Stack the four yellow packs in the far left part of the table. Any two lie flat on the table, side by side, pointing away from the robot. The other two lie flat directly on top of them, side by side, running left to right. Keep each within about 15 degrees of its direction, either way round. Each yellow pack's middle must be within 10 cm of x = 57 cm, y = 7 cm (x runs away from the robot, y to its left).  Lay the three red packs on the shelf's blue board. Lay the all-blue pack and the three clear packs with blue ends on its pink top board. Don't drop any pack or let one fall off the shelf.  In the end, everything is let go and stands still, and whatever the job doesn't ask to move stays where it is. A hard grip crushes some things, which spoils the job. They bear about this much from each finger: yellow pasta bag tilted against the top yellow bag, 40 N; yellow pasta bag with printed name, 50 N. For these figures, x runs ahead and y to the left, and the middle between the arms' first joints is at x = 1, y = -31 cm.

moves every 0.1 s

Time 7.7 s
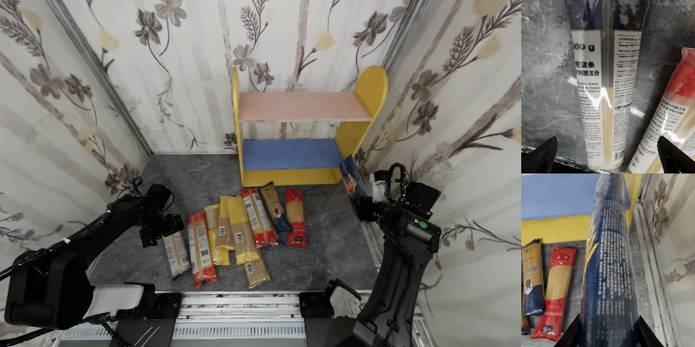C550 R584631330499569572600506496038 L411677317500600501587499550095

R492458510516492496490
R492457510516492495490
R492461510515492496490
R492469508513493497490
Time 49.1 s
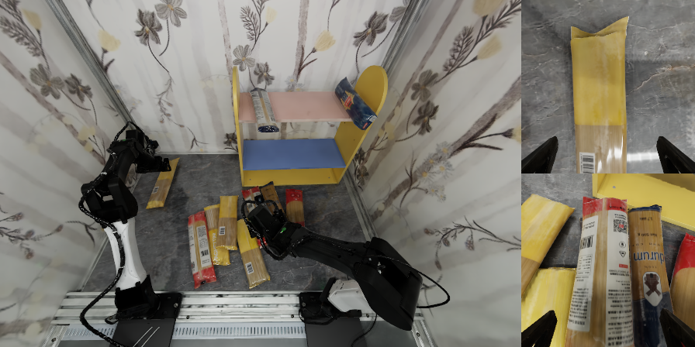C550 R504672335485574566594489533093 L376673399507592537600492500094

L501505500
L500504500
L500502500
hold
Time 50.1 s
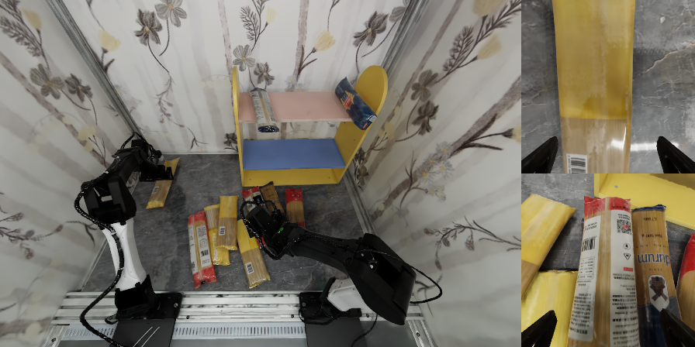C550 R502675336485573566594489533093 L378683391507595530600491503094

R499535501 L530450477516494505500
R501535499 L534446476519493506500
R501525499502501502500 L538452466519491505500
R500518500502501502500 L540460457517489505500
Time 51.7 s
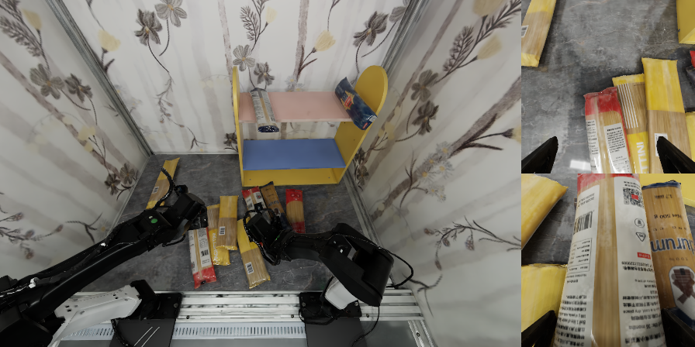C550 R502687336485572568595491530093 L435657330491578562599501514094

R502504497498499498500 L492496495502496501500
R502504497 L492495497502497501500
R502504497 L493495497503497501500
R502504497 L493495497503497501500
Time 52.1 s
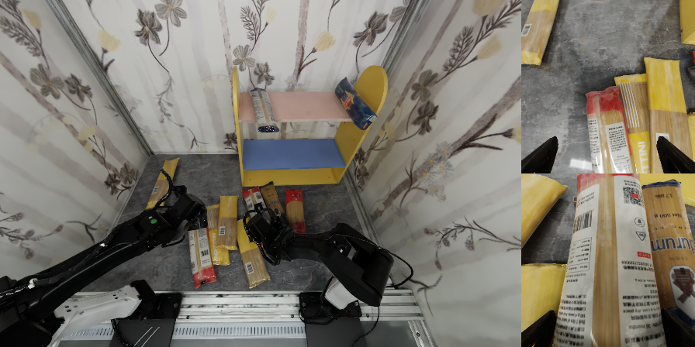C550 R502687336485572568595490531093 L434656329490577562599501516094

R502503497 L494496498502498501500
R502503497 L496498498
R502503498
R501503498
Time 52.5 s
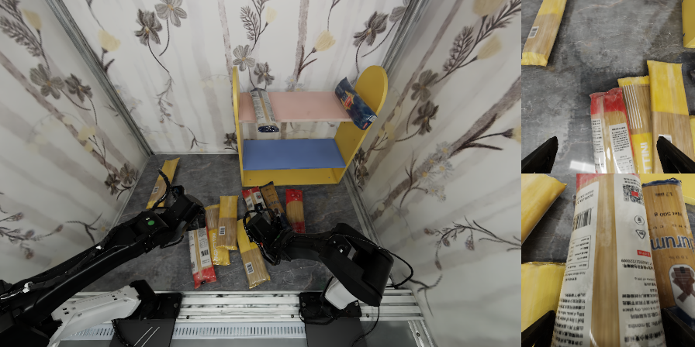C550 R503687336486572568595490531093 L433655329488576563599501517094

R501502498
R501502498
R501502499
R500502499
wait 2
R501501499499500499460
R501501499500500499460
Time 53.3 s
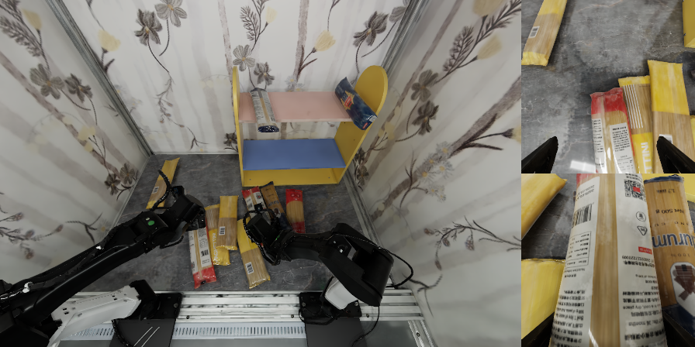C550 R503688336486573567594490531082 L433655329488576563599502517094

R500500500500500500460
R500500500500500500460
R500500500500500500460
R500500500500500500460
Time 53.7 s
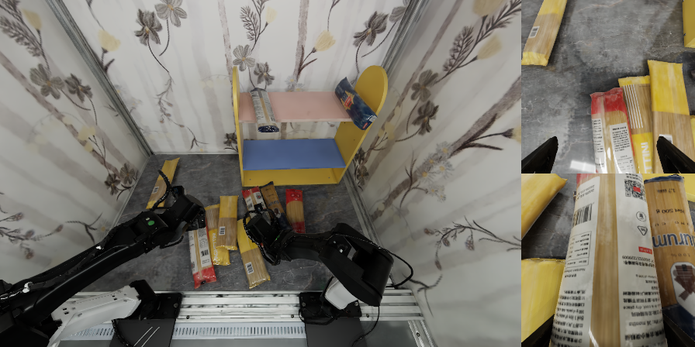C550 R503688336486573567594490531079 L433655329488576563599502517094

R500500500500500500460
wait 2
R502502499499500499490
R504504497498500497490
R509498493496500495490
R514492490494501492490
R516474486494501492490
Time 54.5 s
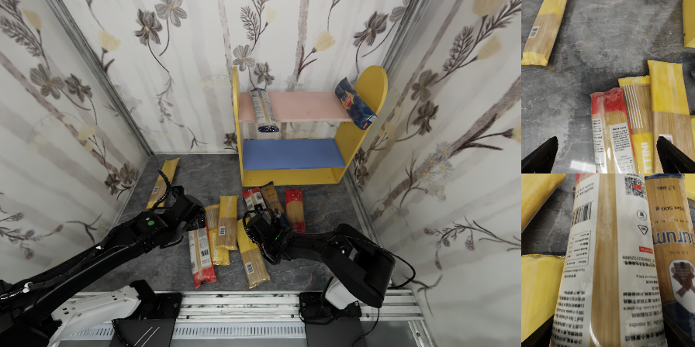C550 R504688334488576564594487532078 L433655329488576563599502517094

R517459484495501492490
R513441486498502496490
R507428491502503500490
R501415499507503505490
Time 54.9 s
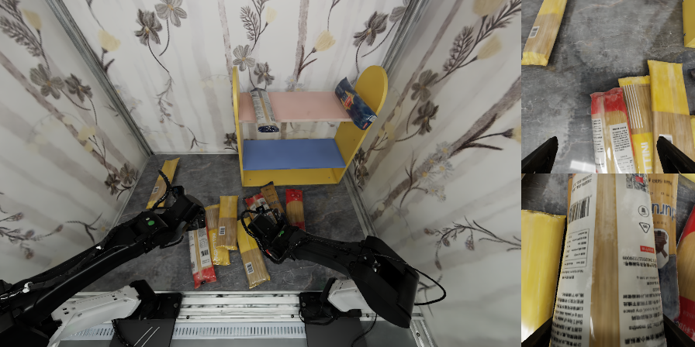C550 R511680324498586551590479538078 L433655329488576563599502517094

R496403506512503511490
R502401518518504517490
R511403525521504522490
R530418530522506522490
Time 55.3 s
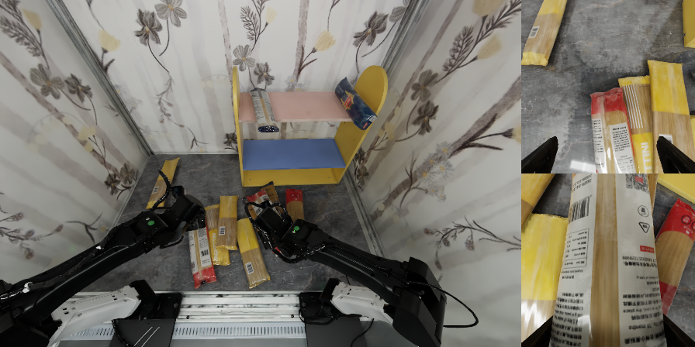C550 R516665321493586550590484540078 L433655329488576563599502517094

R545430535522507521490
R548441534522507518490
R545448531521506515490
R537448531522503514490
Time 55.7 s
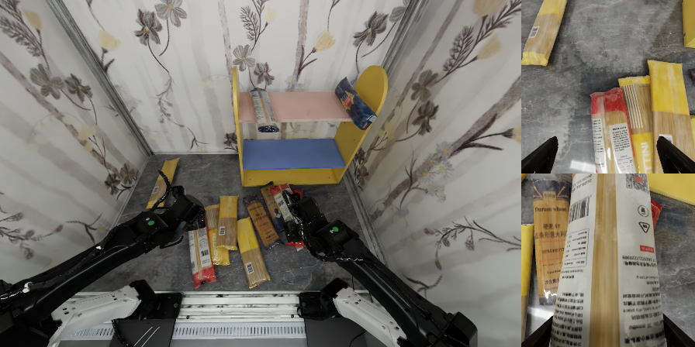C550 R536660323491585551595493529078 L433655329488576563599502517094

R532445534524502513490
R532442536527502512490
R532440536528501510490
R533440537529500508490
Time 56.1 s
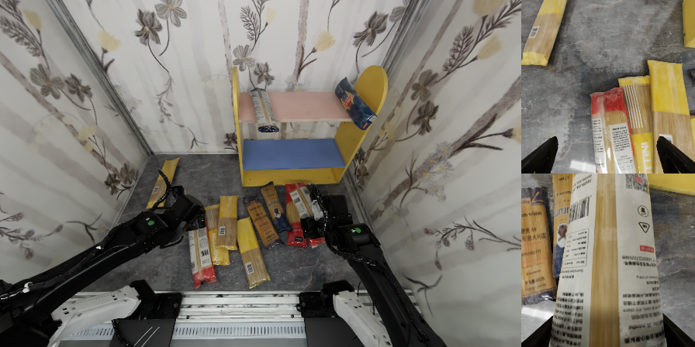C550 R550659325488585552598501521078 L433655329488576563599502517094

R536440537530500505490
R539439538530500503490
R542437539531500501490
R548437540530501499490
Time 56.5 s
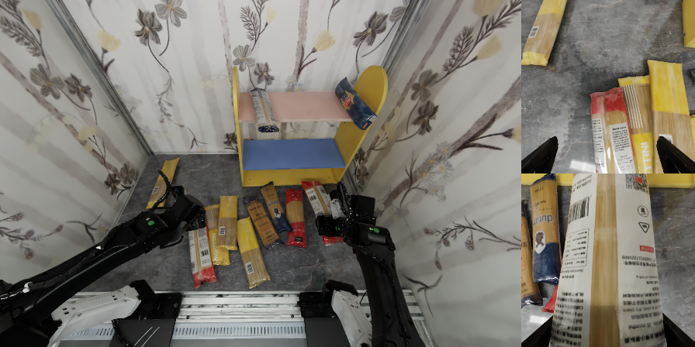C550 R564659326486583554599509511078 L433655329488577563599502517094

R554434541530502496490
R549433540529503493490
R543435538528503490490
R528438535527500489490
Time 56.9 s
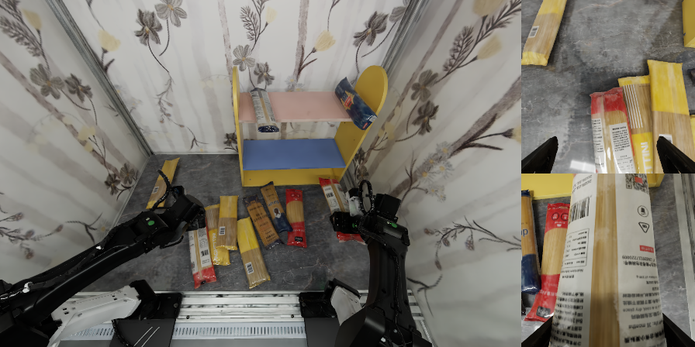C550 R576657328489582556599512502078 L433655329488577563599501517094

R518440534527498489490
R514440533527497489490
R514440533527498489490
R514440533527498489490
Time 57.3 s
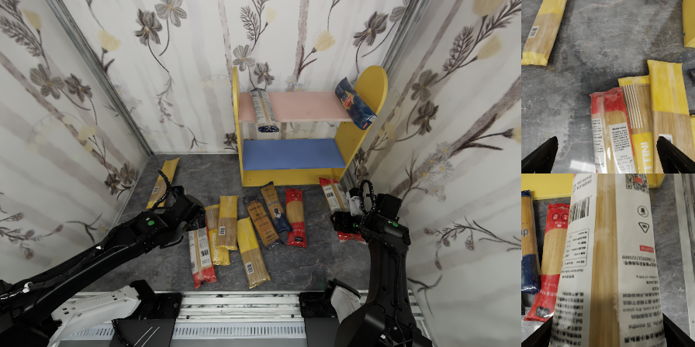C550 R577657328488582556599512502078 L433655329488577563599501517094

R514440533526498489490
R514443532526499489490
R514450529523499489490
R512463523519500491490
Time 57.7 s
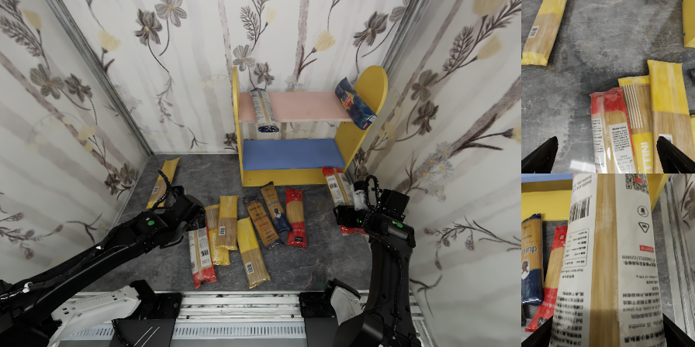C550 R578647332491574566600508505078 L433655329488577563599501517094

R511477518513500493490
R510487514509501495490
R508491512506501496490
R507493510505501496490
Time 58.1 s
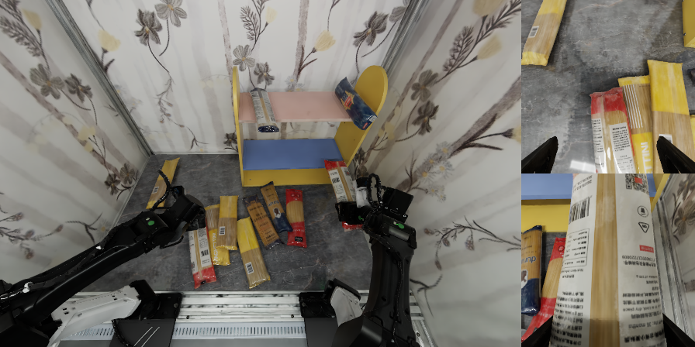C550 R579644335493570571600504506078 L433655329488577563599501517094

R505495507504501497490
R504497505
R503500503
R501502501
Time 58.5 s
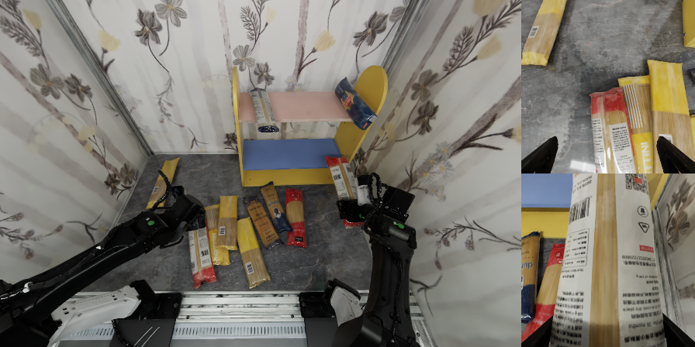C550 R580642336494567574600502506078 L433655329488577563599501517094

R501504499
R501504499
R501504499
R505499512502503499490 L506502498500496498500
R510493526506505498490 L511505495500491496500
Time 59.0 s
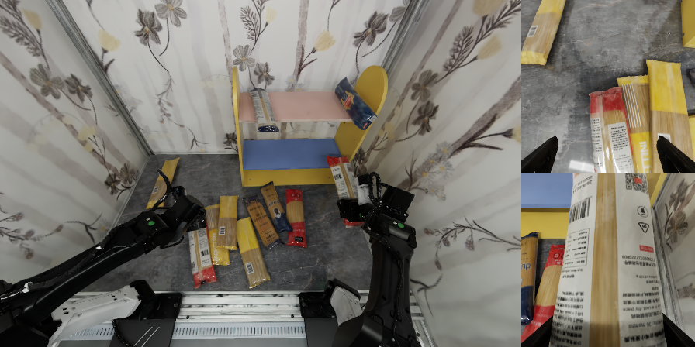C550 R581642338496567574600501505078 L434656328489577563598500517094

R508492549510505497490 L530511488497489495500
R505489567513504497490 L542517483494487496500
R501490579513503498490 L555518479492487497500
R500488584514502499490 L558518477492487497500
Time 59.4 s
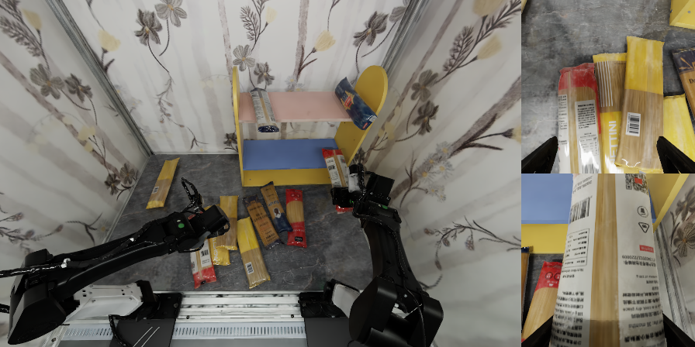C550 R580648356495566575600503505078 L452662322490582556598497521094

R501483587515503498490 L557519475491487498500
R501479588516503497490 L556520474490488499500
R500480585515502497490 L556522473489489501500
R500484582513502498490 L556523473489490502500
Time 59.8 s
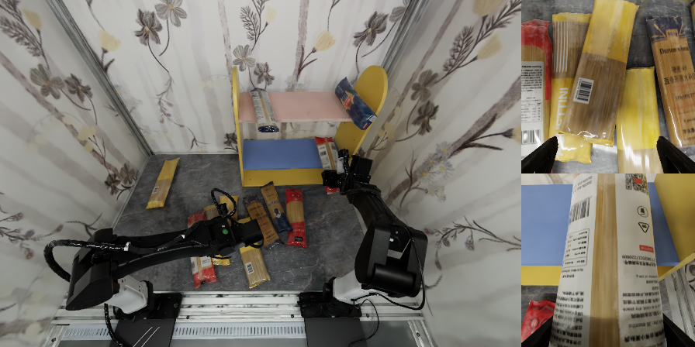C550 R578653381493562578600504506078 L475668315490587549596495527094

R500495566506502498490 L547520476490492503500
R500506552499502498490 L536518479491494504500
R500511532491502497490 L520512486494496505500
R500514518485501497490 L510509490495497506500
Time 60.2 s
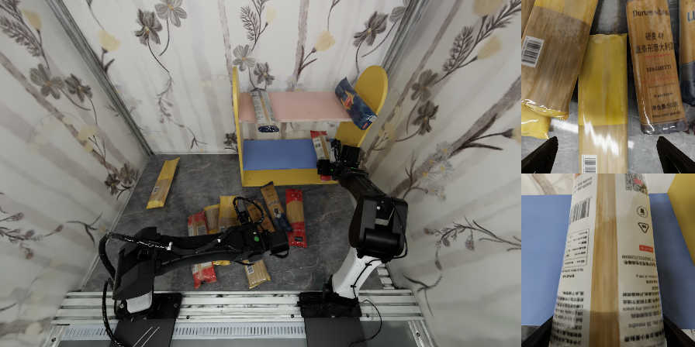C550 R577657398493564576600503506078 L491673309491590544595495530094

R500509508486501497490 L499506494497498507500
R501507502488501497490 L493505496497498507500
R500504499492501497490 L490504497498498507500
R500502499495501498490 L490504498498499507500
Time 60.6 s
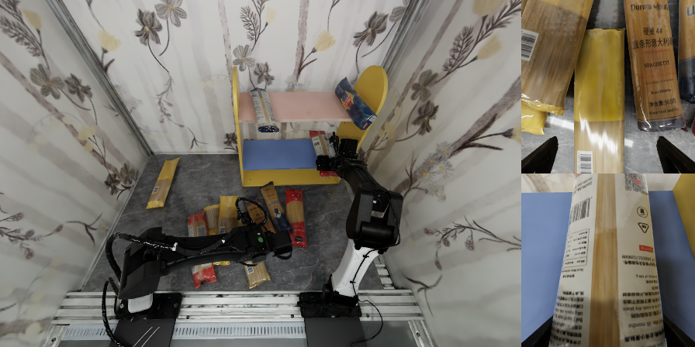C550 R577658401494569572600503505078 L492673309491590543595495531094

R500502498497500498517 L491504498498499506500
R500501498497500498517 L491504498498499506500
R500502498497500498515 L492504498498499506500
R499509493494500498500 L494503499499499504500
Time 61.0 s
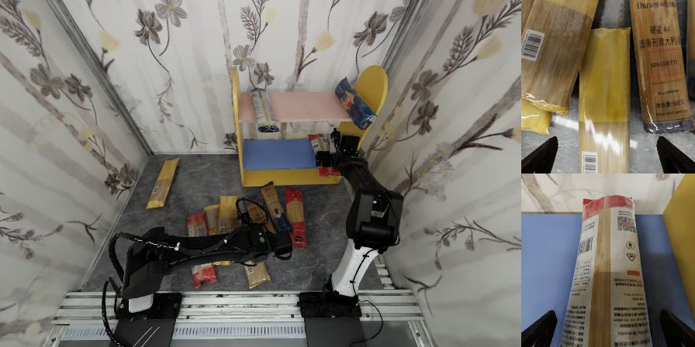C550 R578652404495564577600501506093 L491674308487590542595499531094

R498522486490500499500 L496501499
R497526483488500500500 L498500500
R497525485489500500500
R497523487490500501500
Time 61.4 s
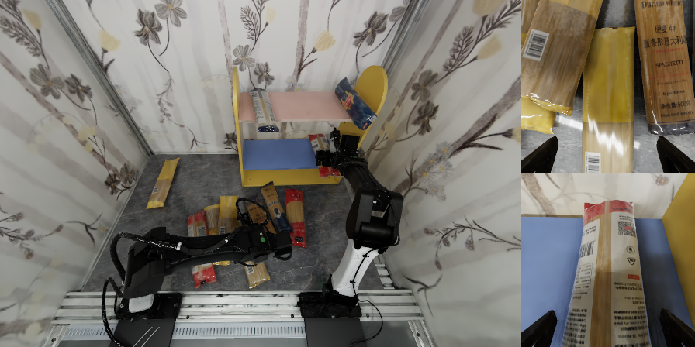C550 R578652405495563577600501506093 L490674308485590541595501532094

R497512485498500501500
R498502483506500502500
R499490468508500502500
R501469458511500502500
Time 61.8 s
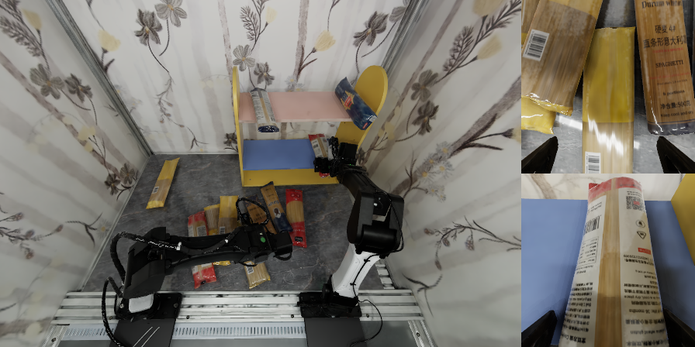C550 R576656399494562578600501507093 L490674308485590541595501532094

R504459460510501501500
R506463466507502501500
R506482479502502501500
R504503486497501502500
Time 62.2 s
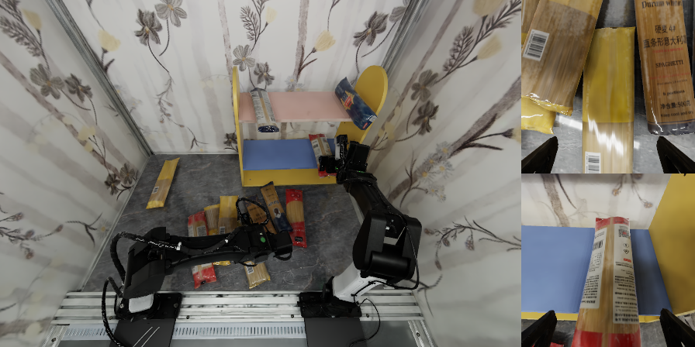C550 R577641391495551586600499507093 L490674308485590541595501532094

R503515489494501502500
R503516490494501502500
R504514491494502502500
R504514491494502502500
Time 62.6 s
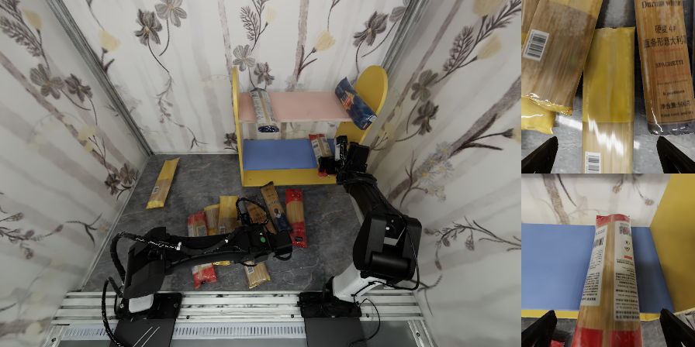C550 R577643391494552585600499507093 L490674308485590541595501532094

R504512492495502502500
R502510493496501502500
R501506495497501501500
R500501497
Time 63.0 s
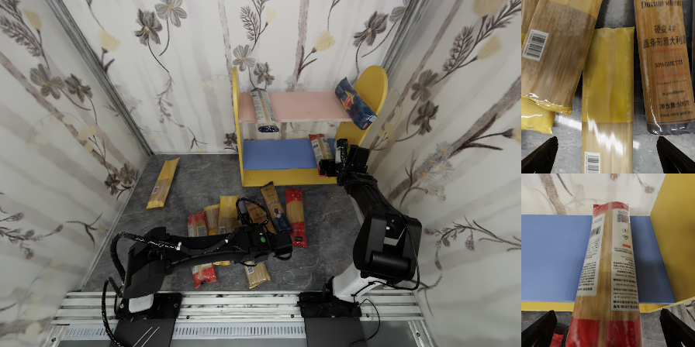C550 R578646389495556583600501506093 L490674308485590541595501532094

R499498499
R499497500
R500496500
R500496501
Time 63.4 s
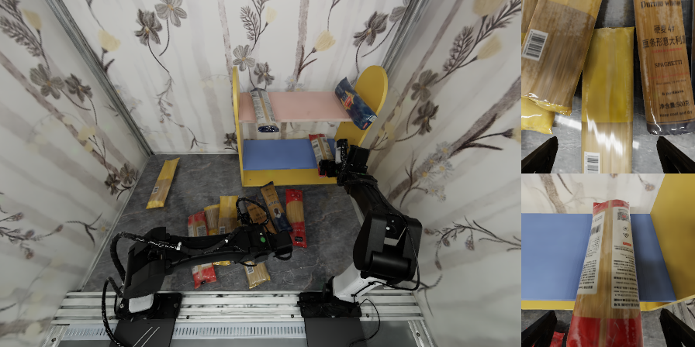C550 R577646388495556582600501506093 L490674308485590541595501532094

R500497501
R500498501
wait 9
R500502489496499500500 L500508501
R500505478491498499500 L502516503500502499500
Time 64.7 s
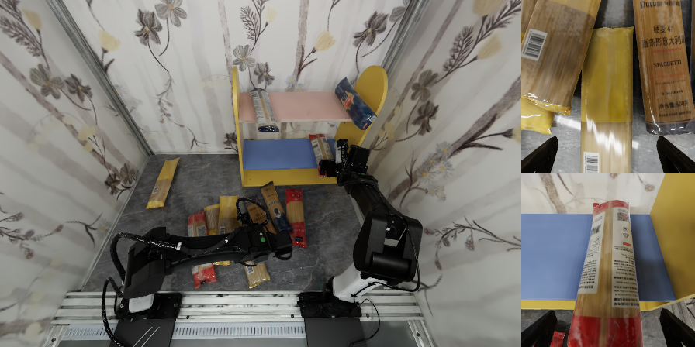C550 R577646387494557582600502506093 L491675308486590541595500532094

R501507452483498498500 L501527503
R504509431477499497500 L500536503
R501515417473499497500 L501540503
R497526410469500497500 L501542503
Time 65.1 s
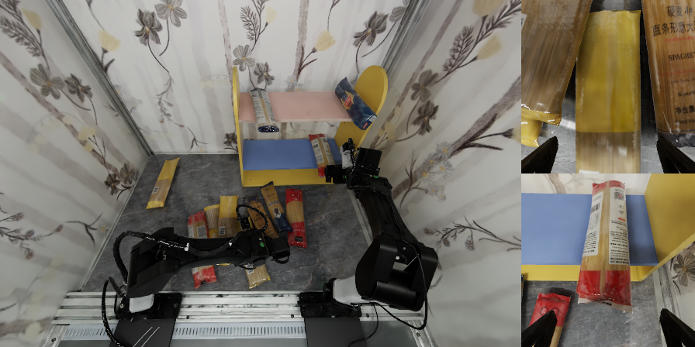C550 R578641370497567574600499505093 L490684308486590541595500531094

R484548415467499498500 L501535504
R475563421467498498500 L501526504
R467572427467497499500 L501518504500500500500
R460570432469496499500 L500514503
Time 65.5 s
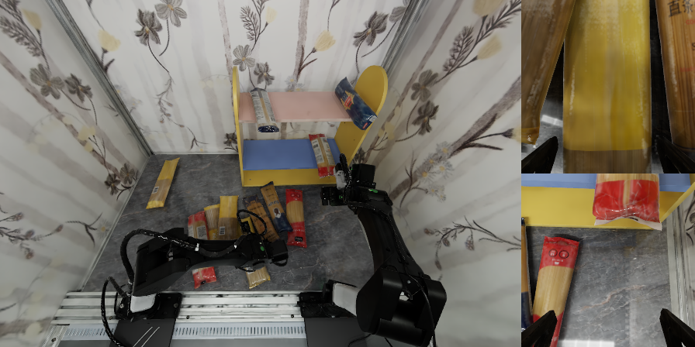C550 R571653348498584554600498507093 L490691308487590541595499530094

R459564435472496499500 L498511503
R461560436474497499500 L497509502
R465554442476497499500 L496507502
R470548448478498498500 L495507502
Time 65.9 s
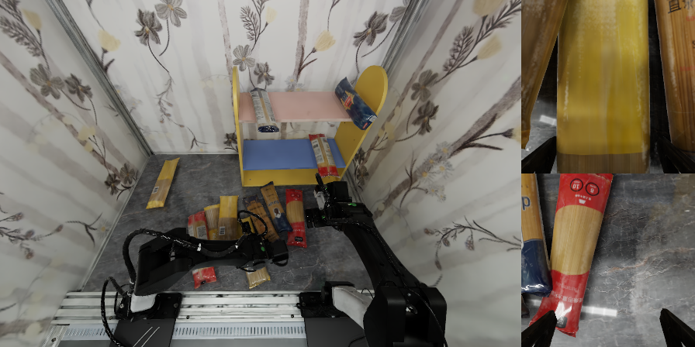C550 R557669332495593535599500515093 L491692308488590542595499530094

R480537459482498498500 L495507501500500503494
R487529467486498499500 L494507501500500503494
R495519477490500499500 L495506501500500502489
R498514483492499499500 L496504502500500502489
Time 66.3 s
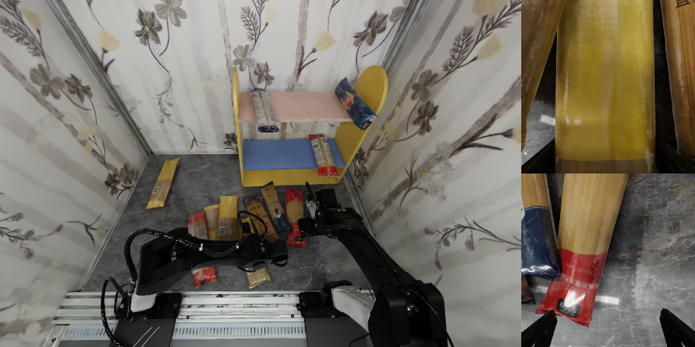C550 R552674326494596528599501517093 L490693308487590541595499531084

R500511486492499499500 L495502498498501502489
R501511486492499499500 L494503495496501503489
R501511486492499499500 L492496491488501503489
R501511486492499499500 L491489488481501502489
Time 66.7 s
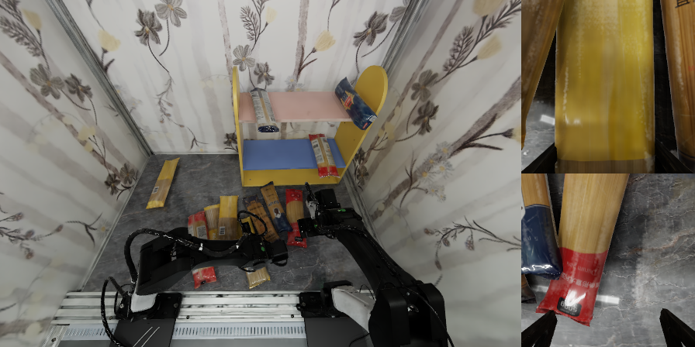C550 R552675325494596527599501517093 L490693308488591539595500530077

R500511487493499499500 L493476483478500501489
R500510490494500499500 L495464479479498500494
R500507493496500499500 L496454474489499504494
R500503497 L497447469498501506494
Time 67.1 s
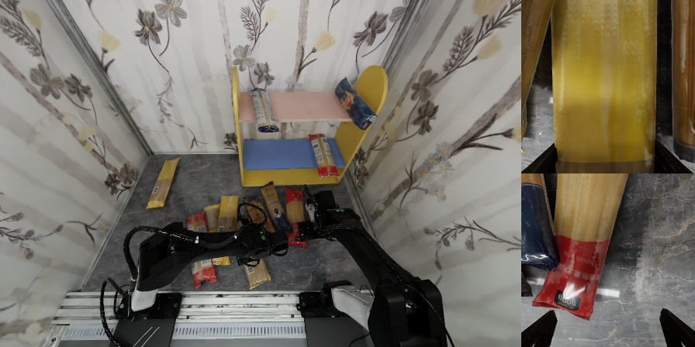C550 R552677322495598521598501517093 L490689306486596524595506531077

L499433476510502507504
L503420485520501506500
L508425496521499500500
L510436504519496496500
